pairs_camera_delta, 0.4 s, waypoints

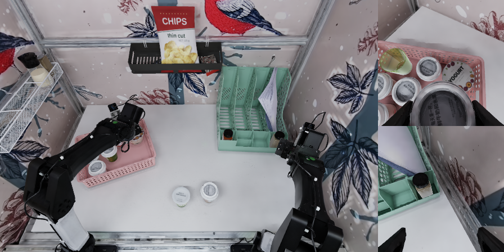R 414 93 819, 34 -8 94, 89 34 -29, 85. L -281 20 892, -36 -2 93, 86 -40 33, 72. Camera 875, -1 -64 -76

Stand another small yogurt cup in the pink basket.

R: position x=+0 y=+0 z=+0 rotation rx=+0.0 ry=+0.1 rz=+0.1 grip=+1 | L: position x=-2 y=+38 z=+47 rotation rx=-0.5 ry=+0.1 rz=+0.3 grip=-4
